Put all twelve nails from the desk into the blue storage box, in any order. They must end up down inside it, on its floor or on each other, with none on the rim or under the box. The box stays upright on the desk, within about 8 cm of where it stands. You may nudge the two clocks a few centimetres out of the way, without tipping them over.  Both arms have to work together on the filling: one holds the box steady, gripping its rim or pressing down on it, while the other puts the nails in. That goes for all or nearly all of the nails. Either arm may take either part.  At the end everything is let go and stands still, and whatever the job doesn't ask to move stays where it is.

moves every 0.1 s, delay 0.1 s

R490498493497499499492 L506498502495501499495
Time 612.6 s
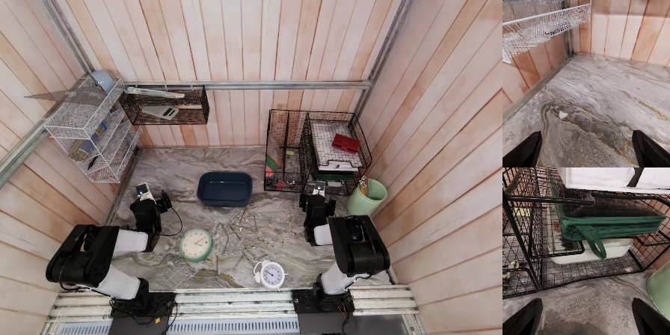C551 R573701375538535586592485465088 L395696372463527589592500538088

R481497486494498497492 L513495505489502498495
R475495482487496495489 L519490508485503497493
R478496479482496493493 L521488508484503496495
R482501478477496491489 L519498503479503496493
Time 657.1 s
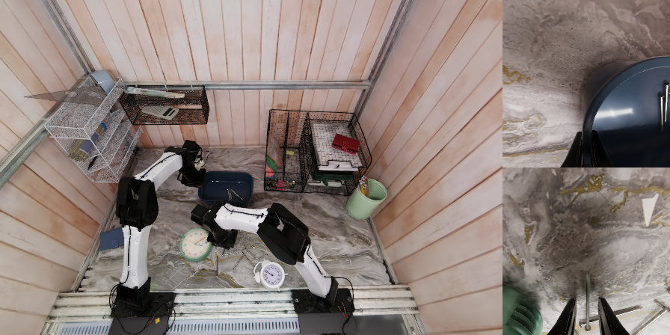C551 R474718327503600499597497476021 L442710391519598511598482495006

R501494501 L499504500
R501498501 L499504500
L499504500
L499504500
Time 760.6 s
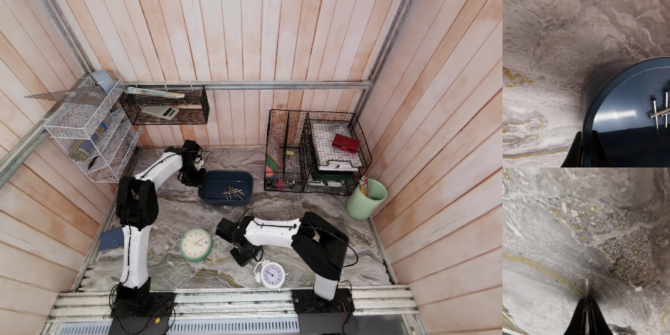C551 R496718316500600501577499564002 L442710392518598512598482496005

R496460513 L500503497
R497460518 L500503497
R501473512 L500503497
R505487504 L500503497
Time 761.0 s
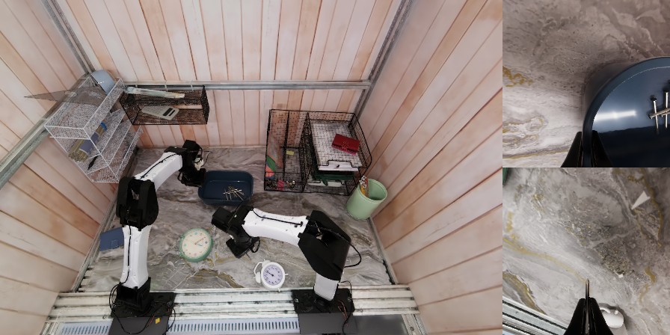C551 R492707321498600502578500563002 L442710392518598512598482496005

R507498497498498497499 L500503497
R505499497498498498499 L500503497
R503499498 L500503497
L500503497
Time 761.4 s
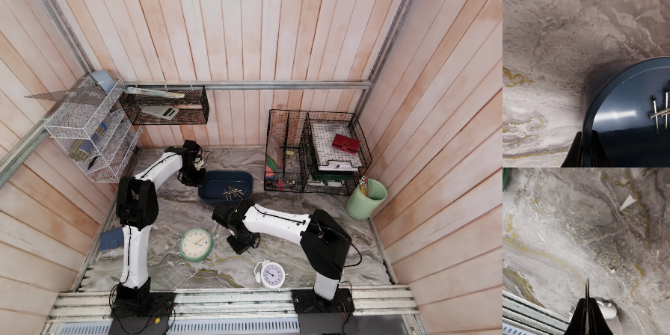C551 R494705321500600501578499563002 L442710392518598512598482496005

L500503497
L500503497
L500503497
L500503497
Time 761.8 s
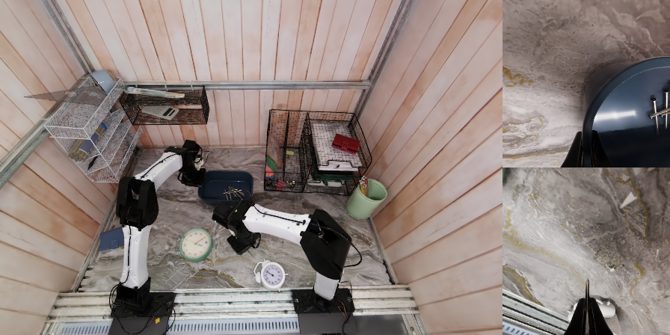C551 R494705321501600500577499564002 L442710392518598512598482496005

R498484507502502502499 L500503497
R496469514504504504499 L500503497
R492457530507507506499 L500503497
R491451542509509507499 L500503497
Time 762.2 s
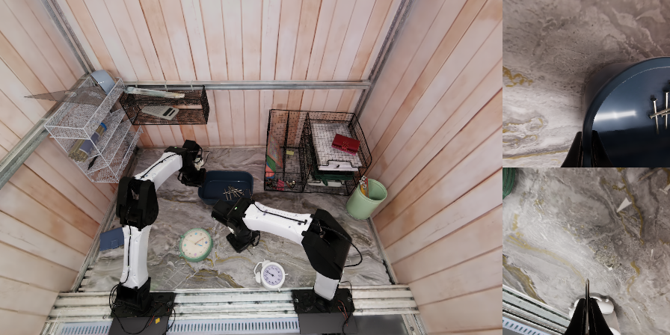C551 R493700323499600502578500563002 L442710392518598512598482496005

R493463546508509506499 L500503497
R495479545507508504499 L500503497
R496494542504506501499 L500503497
R494505543503505500499 L500503497
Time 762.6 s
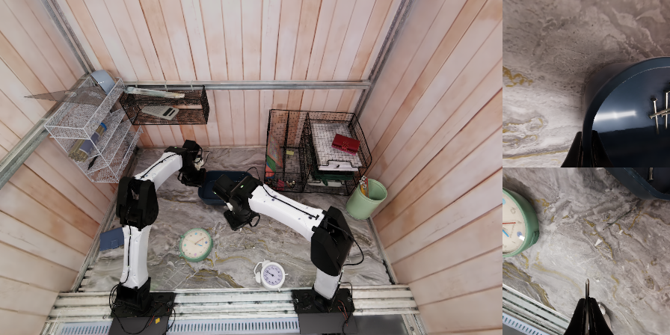C551 R489687338489599511583503555002 L442710392518598512598482496005

R491506546505505501499 L500503497
R490504547506505503499 L500503497
R488503548507505504499 L500503497
R487503551507506505499 L500503497
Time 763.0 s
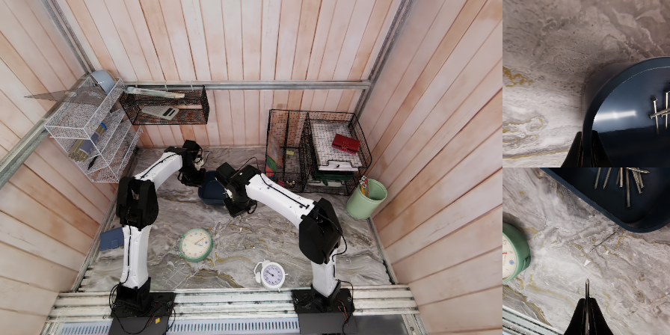C551 R488687350488598514586503550002 L442710392518598512598482496005

R486504552507506506499 L500503497
R485505552507506506499 L500503497
R485506551507506506499 L500503497
R484507550507505507499 L500503497
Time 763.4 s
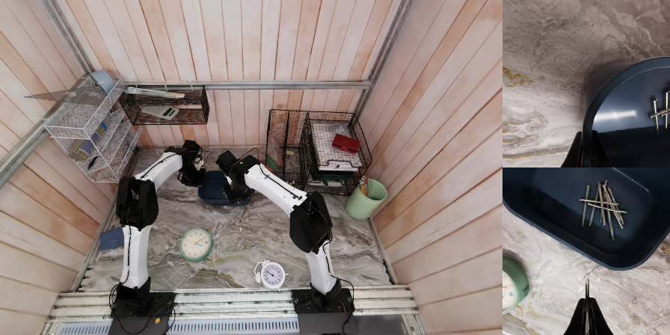C551 R485687365485597520590505544002 L442710392518598512598482496005

R483514548507505507499 L500503497
R484521547506505507499 L500503497
R483526545506506508499 L500503497
R483534539505504507499 L500503497
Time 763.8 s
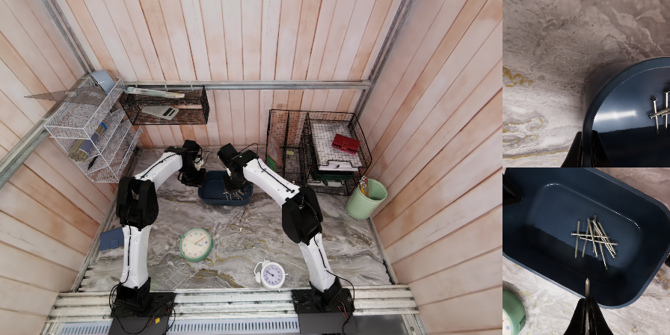C551 R483691378482595526592507540002 L442710392518598512598482496005

R483537532505503506499 L500503497
R483536527504502505499 L500503497
R486532521503502504499 L500503497
R489531516502502503499 L500503497
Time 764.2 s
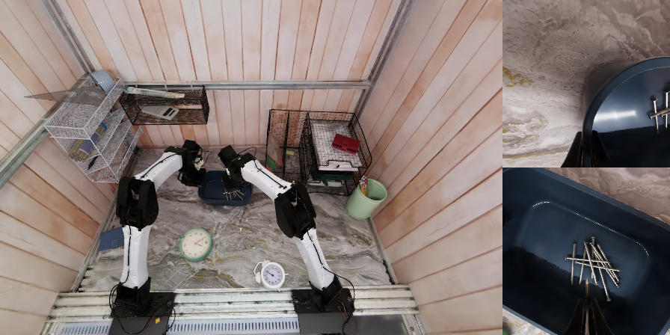C551 R480700386479593529592508538002 L442710392518598512598482496005

R491528513502502503499 L500503497
R493527511502502503499 L500503497
R494527509501502502499 L500503497
R495526508 L500503497
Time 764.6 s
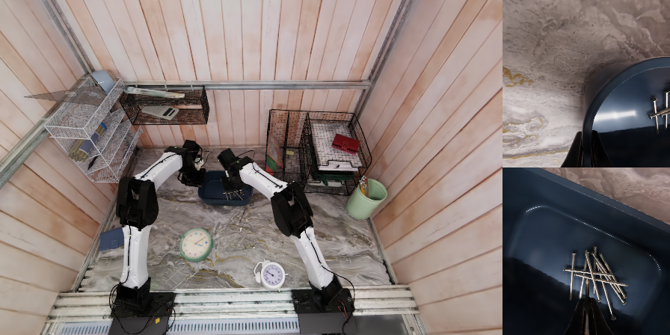C551 R478706388478593531592509538002 L442710392518598512598482496005

R495525508 L500503497
R496524507 L500503497
R496523506 L500503497
R497523506 L500503497
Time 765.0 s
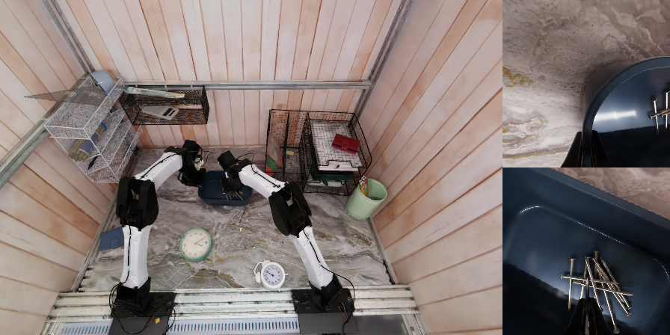C551 R477709389478593531592509538002 L442710392518598512598482496005

R497521505 L500503497
R497519505 L500503497
R498517504 L500503497
R498516504 L500503497
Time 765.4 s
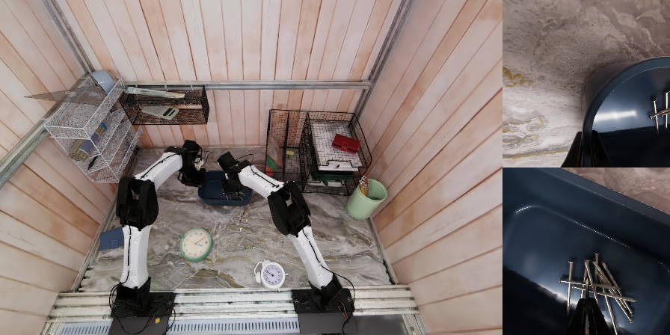C551 R477711389478592531592509538002 L442710392518598512598482496005

R498515503 L500503497
R499515503 L500503497
R499514502 L500503497
R499509502 L500503497
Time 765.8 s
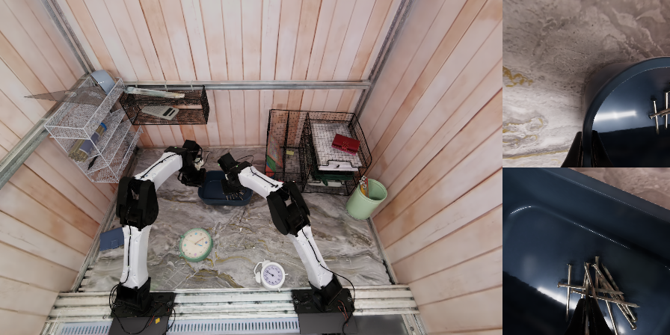C551 R477713390478592531592510537002 L442710392518598512598482496005

R499502502 L500503497
L500503497
L500503497
L500503497
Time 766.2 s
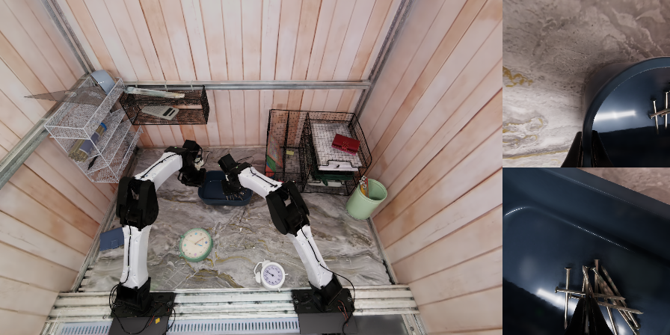C551 R476714390477592532593510537002 L442710392518598512598482496005

L500503497
R500500499500500500519 L500503497
R500498499500500500519 L500503497
R503481496500500500515 L500503497
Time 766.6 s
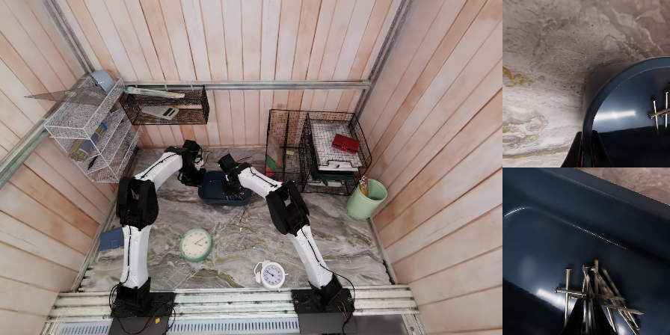C551 R476714390477592532593510536013 L442710392518598512598482496005

R505462494 L500503497
R507450491498505499500 L500504497
R506435491498511500500 L500503497
R506429488498517500500 L500503497
